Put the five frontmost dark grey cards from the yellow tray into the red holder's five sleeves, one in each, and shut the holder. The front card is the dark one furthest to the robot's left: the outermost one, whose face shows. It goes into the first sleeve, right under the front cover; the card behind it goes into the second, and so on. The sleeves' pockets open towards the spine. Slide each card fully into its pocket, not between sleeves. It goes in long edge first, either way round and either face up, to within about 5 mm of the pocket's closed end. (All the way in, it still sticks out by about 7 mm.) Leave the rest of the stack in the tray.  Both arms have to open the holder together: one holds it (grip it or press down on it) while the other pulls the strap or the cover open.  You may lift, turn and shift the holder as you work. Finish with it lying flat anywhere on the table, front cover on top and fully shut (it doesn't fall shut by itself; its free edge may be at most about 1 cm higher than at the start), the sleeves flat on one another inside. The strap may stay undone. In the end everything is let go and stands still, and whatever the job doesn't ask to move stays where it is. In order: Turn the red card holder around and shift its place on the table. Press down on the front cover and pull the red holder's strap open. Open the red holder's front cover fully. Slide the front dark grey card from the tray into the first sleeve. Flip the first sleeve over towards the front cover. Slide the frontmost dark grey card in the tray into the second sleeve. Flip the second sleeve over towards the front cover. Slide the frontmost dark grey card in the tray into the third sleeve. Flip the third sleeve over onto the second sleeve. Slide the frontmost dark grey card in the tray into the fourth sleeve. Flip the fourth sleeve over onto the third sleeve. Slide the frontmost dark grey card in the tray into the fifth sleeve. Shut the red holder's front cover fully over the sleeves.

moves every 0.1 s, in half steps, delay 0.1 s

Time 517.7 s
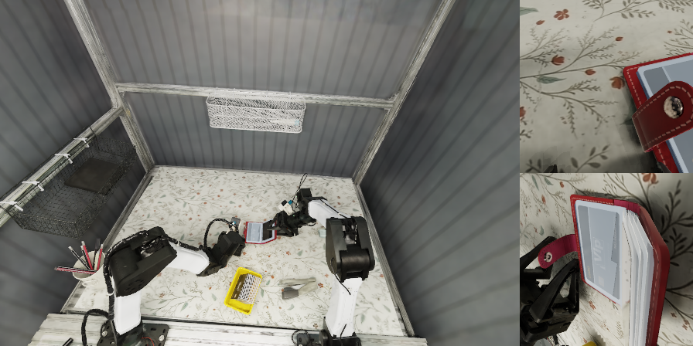C546 R514693357423563499563577496042 L480706362521558579595505471056

R491490505503498508500 L492504499
R497498501 L493504497
L493504497
L494502500
L492504499
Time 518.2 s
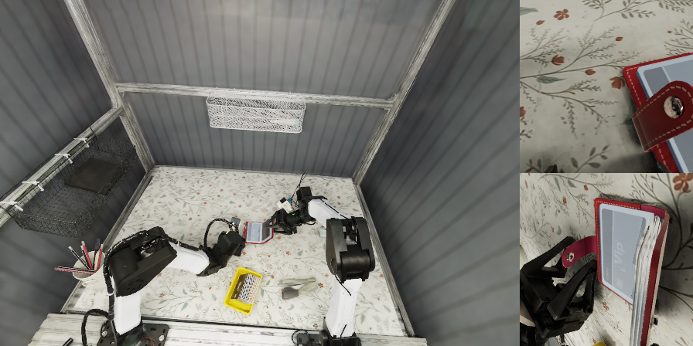C546 R512691357420560500560580499042 L480706362521558579595505471056

R502504501 L492504499
R502504501 L492504499
R502504501 L492504499
R502504501 L494504498
R502504501 L494502498
L494502500
R502504501 L489492500498502499500
R503504499 L487482499497506497500
R503504499 L488472497495510496500
R503504499 L486460497493512495500
R503504499 L493452497497506497500
R503504499 L500446500
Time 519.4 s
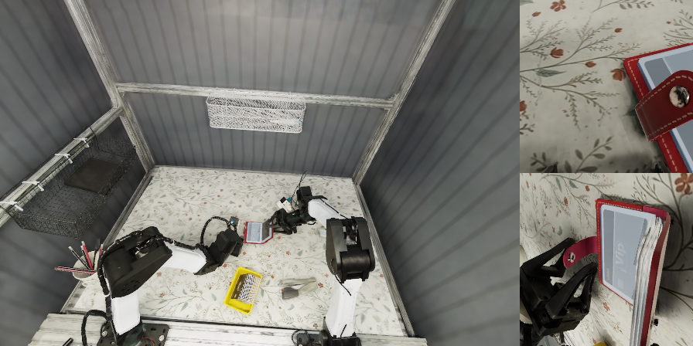C546 R512690358420560500560580499042 L479707360524562575594504467056

R503504499 L511438504507496492500
R501504498 L519432507511494489500
R501504498 L527430513513490488500
R501504498 L533430515514488486500
R503504499 L536430518515488484500
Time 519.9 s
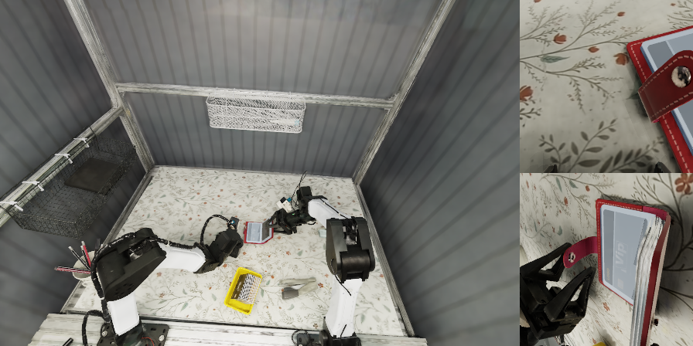C546 R512691358420560500560580499042 L478706358520567572594507467056

R501504498 L536430523516486481500
R501504498 L536430529519484479500
R501504498 L539430532521484478500
R501504498 L541430533521484478500
R501504498 L534430533522486476500
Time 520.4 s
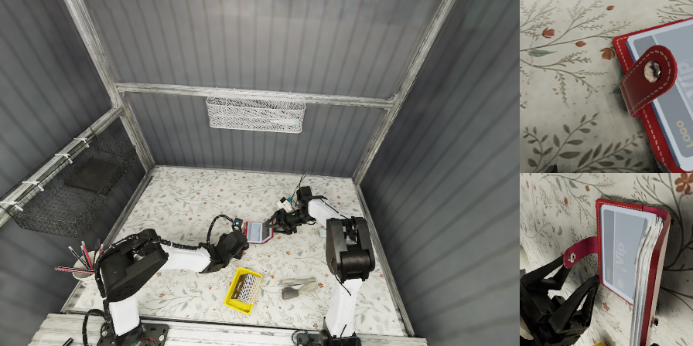C546 R512691358420560500560580499042 L481706356516568571595510470056

R501504498 L532430532520488476500
L529430531520490476500
L529430531520492476500
L531430531520492476500
L531430531520492476500
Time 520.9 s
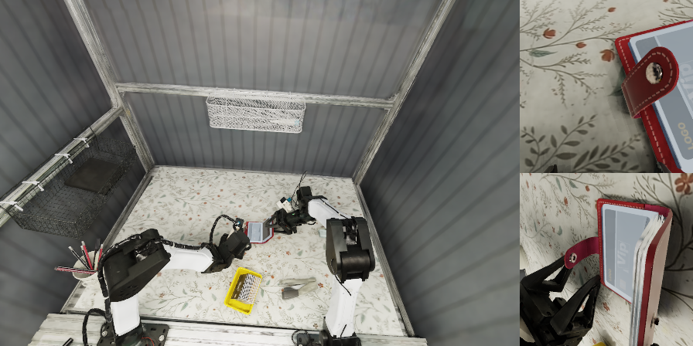C546 R512691358420560500560580499042 L481706356514568572596510472056

L529432531520494476500
L526438527519494479500
L519448523515496482500
L515454517512498485500
L513466511509500488500
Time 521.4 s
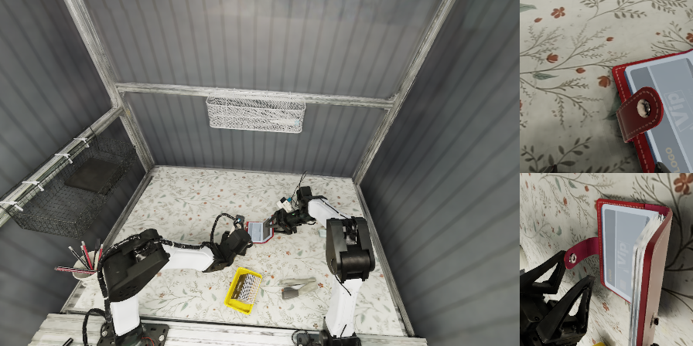C546 R512691358420560500560580499042 L484701359516563576597506475056

L506480507505500493500
L501496503
L498504499
L498504499
L498504499
L499504497
L501504498
L499504497
L498504499
L499504497
L499504497
L504504506
L508502512
L512504530
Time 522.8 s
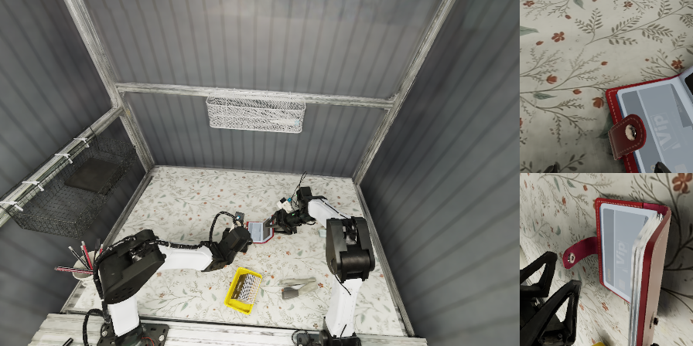C546 R512691357420560500560580499042 L486696361519559579597502476056

L509514542
L500528545495502507500
L492538538493504508500
L484536519493506508500
L480528507495506507500
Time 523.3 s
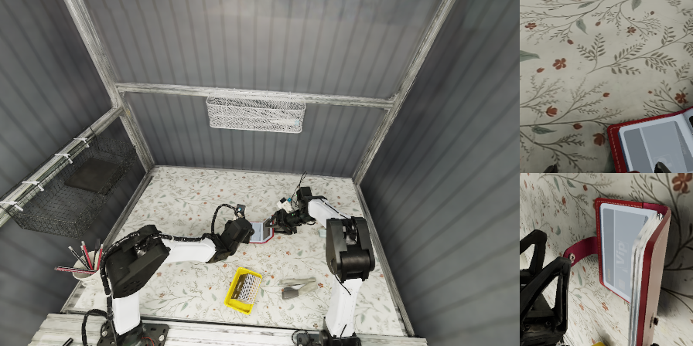C546 R512691357420560500560580499042 L487695369518558580597500478056

L476524501495506507500
L469522496496506505500
L467524496497506503500
L470516495
L477508498
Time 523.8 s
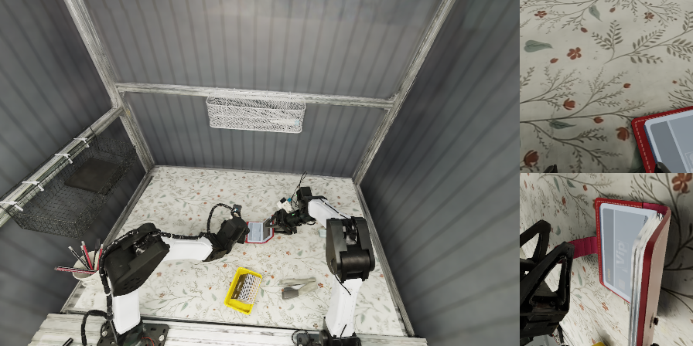C546 R512691357420560500560580499042 L481698369517560578597503477056

L482506497
L484510498
L484516498
L484520496
L484522496
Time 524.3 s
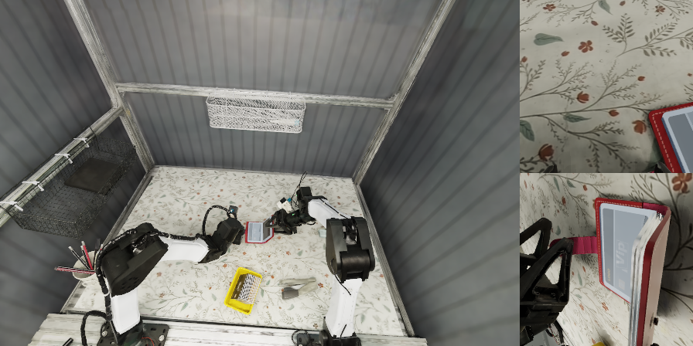C546 R512691357420560500560580499042 L478700369518560578597502477056

L489526496
L493530497
L494532498
L493540495
L490548492496502505500
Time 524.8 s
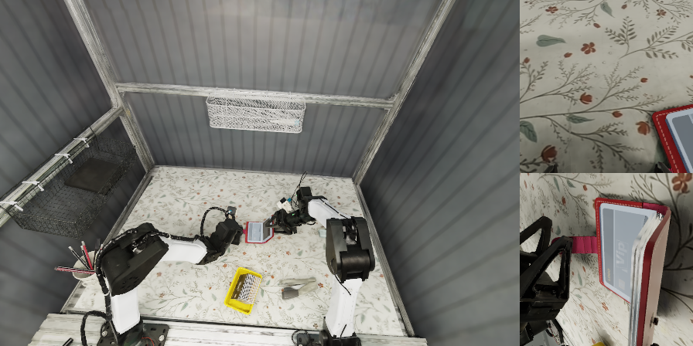C546 R512691357420560500560580499042 L478700370519558579597500476056

L488552491495502507500
L488546491495502507500
L490540492496502505500
L488536491496502505500
L488534491495502507500
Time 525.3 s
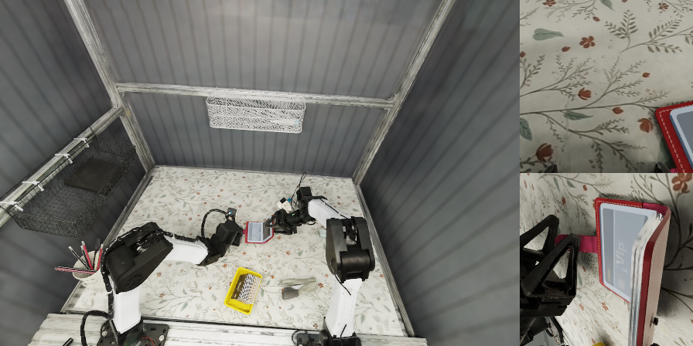C546 R512691357420560500560580499042 L478703370519558579597500476056

L488534491495502507500
L488534491495502507500
L490532492495502507500
L491522494496502505500
L496510499
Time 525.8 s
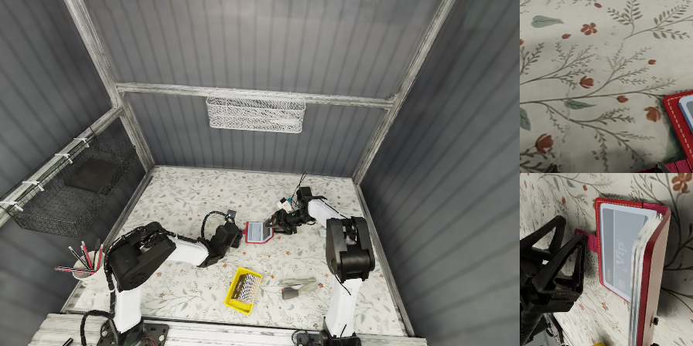C546 R512691357420560500560580499042 L477706369518559579597502476056

L496508499
L497506497
L497506497
L497506497
L497506497
L497506497
L497506497
L497506497
L497506497
L497506497
R483492500500502500500 L497506497
R465486501500504500500 L497506497
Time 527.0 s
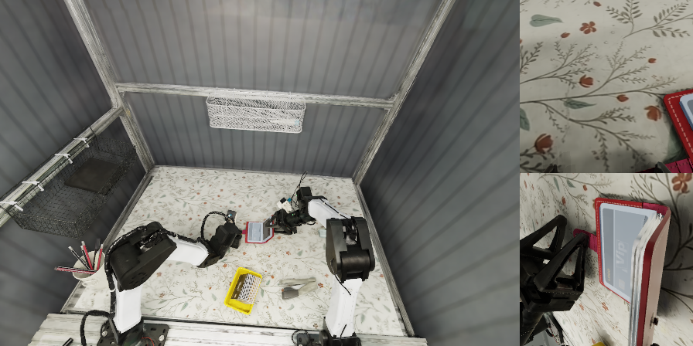C546 R512691357420560500560580498042 L477706369519559579597502475056

R450484502 L496506499
R442480505 L498504499
R442482510509502499500 L498504499
R445486513509502499500 L499504497
R447494516511504500500 L499504497
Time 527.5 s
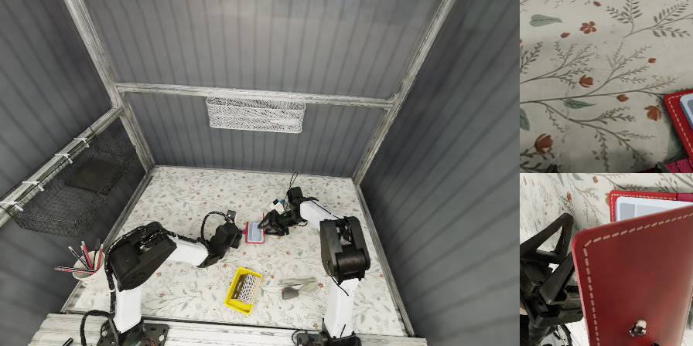C546 R503692356420560497560580495042 L477706369519559579597502475056

R448500516511504500500 L498504499
R459508516511504500496 L498504499
R467512517511502500500 L498504499
R474516518509502499495 L499504497
R476522516509502499495 L498504499
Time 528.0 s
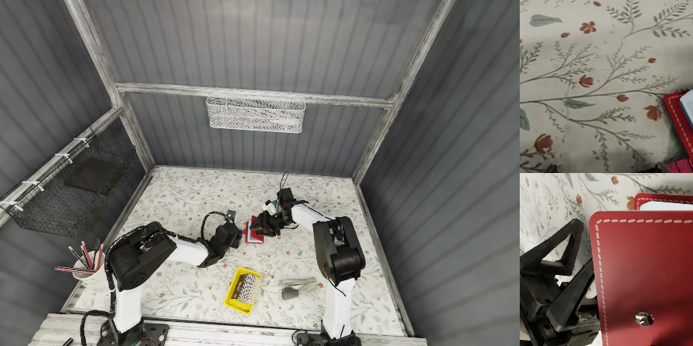C546 R495694356420560499560580495038 L477706369519559579597502475056

R480522513507502498495 L498504499
R484520513508502501500 L498504499
R486518514508500501500 L498504499
R488516515509500499500 L498504499
R489510513509500499500 L498504499
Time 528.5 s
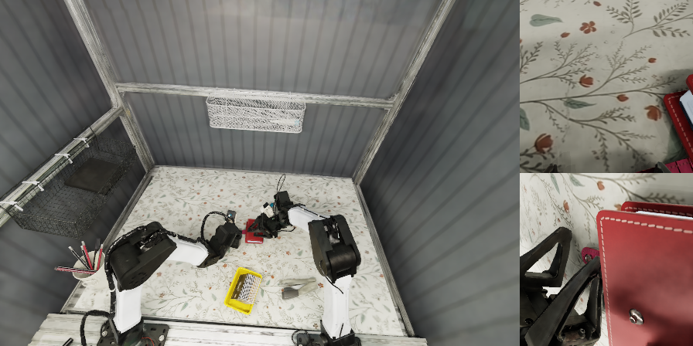C546 R493698356420561499561579494033 L477706369519559579597502475056

R489508511509500499500 L498504499
R489510511508500501500 L498504499
R491514512508500501500 L498504499
R492518510509500499500 L499504497
R493518508507500498500 L498504499
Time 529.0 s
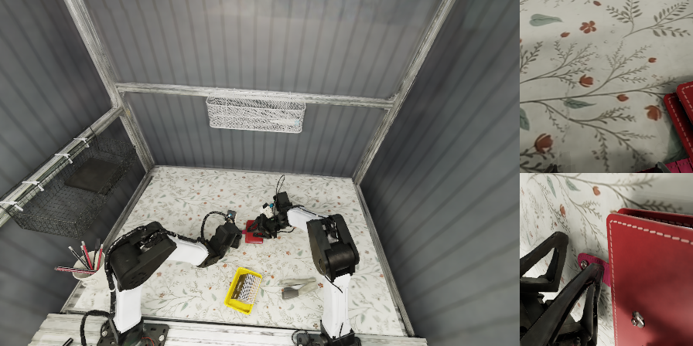C546 R493700357420560500560580495033 L477706369519559579597502475056

R493518508507500498500 L498504499
R495518507505500498500 L498504499
R495518507506500496500 L498504499
R495518507506500496500 L498504499
R495518507504500495500 L498504499
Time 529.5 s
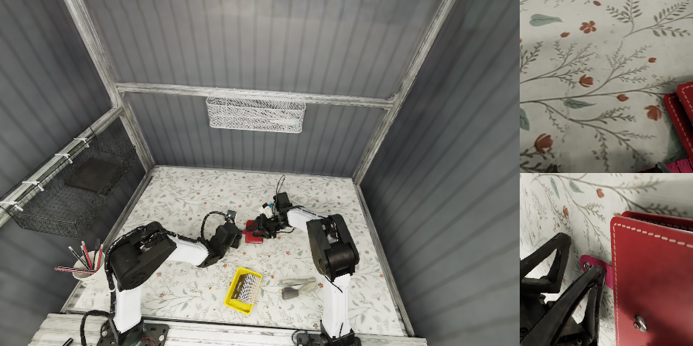C546 R492700357419559500559581496033 L477706369519559579597502475056

R496518505 L498504499
R499516504 L499504497
R499516504 L498504499
R499516502 L498504499
R499516502 L498504499
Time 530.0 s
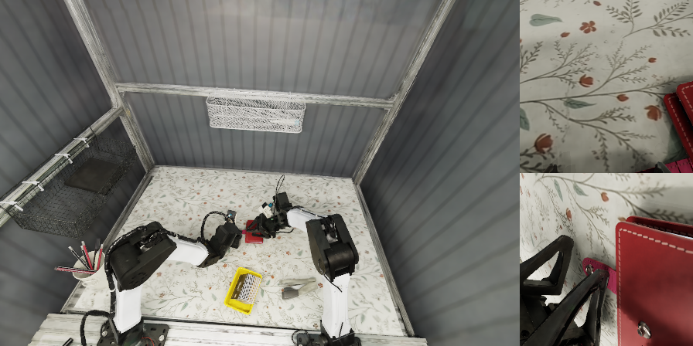C546 R492700358419558501558581497033 L477706369519559579597502475056

R502514501 L499504497
R502514501 L498504499
R502514501
R502514501 L499504497
R502514501 L499504497
R502514501 L498504499
R502514501 L498504499
R502514501
R502514501 L499504497
R500498500 L499504497
R500482500
R500470500 L496488499
R500460500 L494474498
R502450501 L497462492
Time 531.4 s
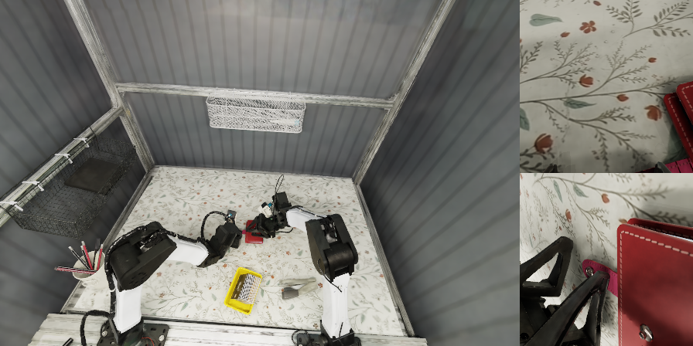C546 R491700358420560501560580497033 L477706369519559578597502475056

R504438500 L499452487
R509424499502500501516 L502440468
R511408500503500503516 L507428455507500494500
R517398500505500504521 L507412445510500491500
R523390502506500507512 L514390448515498484500
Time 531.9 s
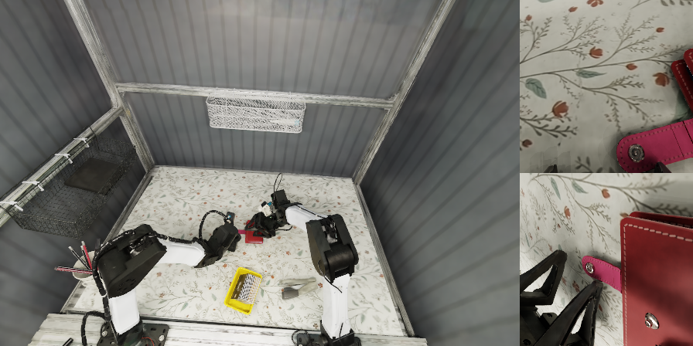C546 R492698357422563499563577494051 L473706362514567573596508473056

R524378505510498508521 L515374463520494478518
R531372510513500510516 L513370473520492476518
R534372507513498510523 L509380478520492478526
R534376501511498511515 L508386480519492479517
R524394499511496511508 L511406489517492479509
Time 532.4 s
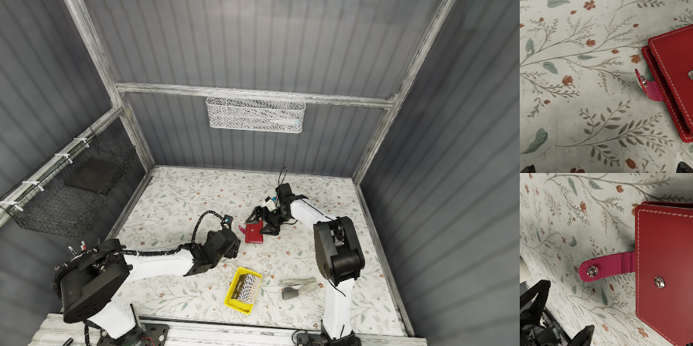C546 R496689358423564499564576493086 L472694352515567573595509472085

R515410495509496510500 L514420501517492479500
R505420493510496513500 L520430514518492477500
R501422496510498513500 L525430518520494476500
R501422498512498513500 L531426521522494472500
R501422498512498513500 L532424521524494473500
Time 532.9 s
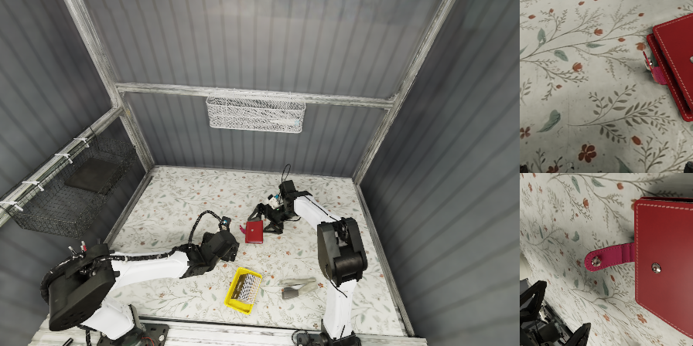C546 R499686358424565498565576493090 L470692348512569571596511473089

R499428502512498513500 L531428521522496472500
R499444504511498511500 L528438522518496475500
R498472499504498506500 L523456518514498482500
R499496497 L516476513509498488500
R501508498 L510490506505500493500
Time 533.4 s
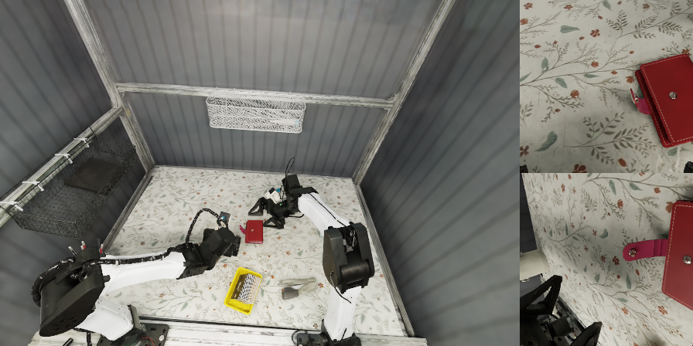C546 R499676358420561501561580498090 L473684351517561577597504476089

R500508500 L506498502
R499508502
R501508503 L501504498
R499508502 L499506497
R501508503 L499506497
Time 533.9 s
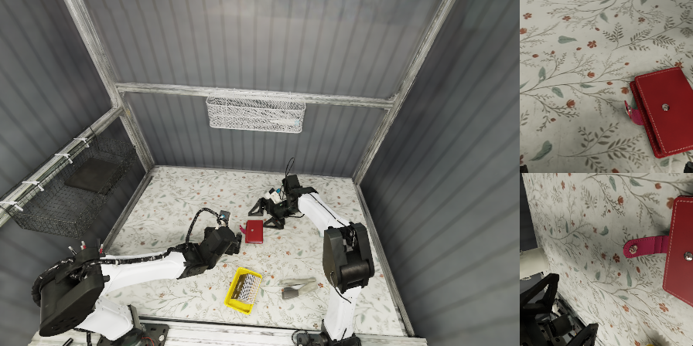C546 R499676357420561501560580498090 L474682352518559579597501476089

R499506502 L499508497
R499506502 L499506497
R499506502 L499506497
R501506503 L499506497
R501506503 L499506497
R499506502 L499506497
R501506503 L499506497
R501504503 L499506497
L499506497
L499506497
L499506497
L499506497
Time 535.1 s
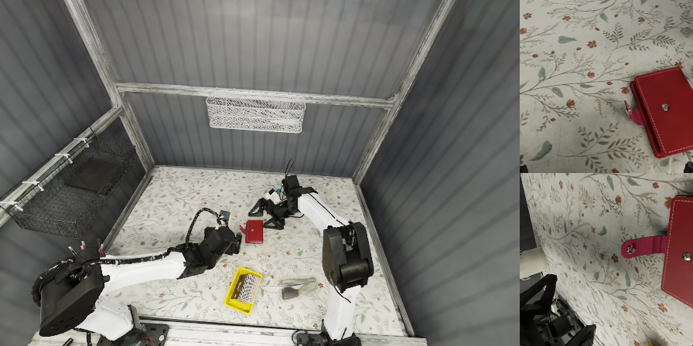C546 R499676357420561500561579497090 L474682352518559579597501476089

L499506497
L499506497
L499506497
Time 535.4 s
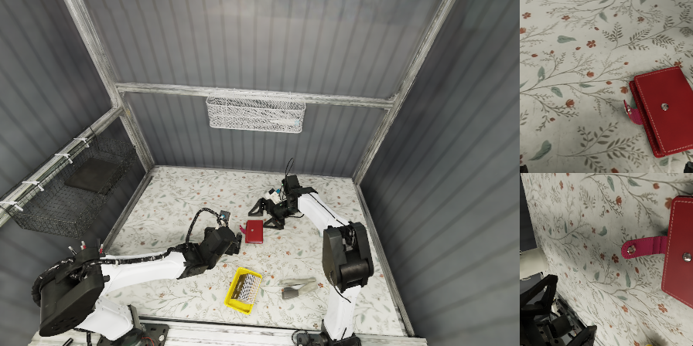C546 R499676357420561500561580497090 L474682351519559579597501476089

done
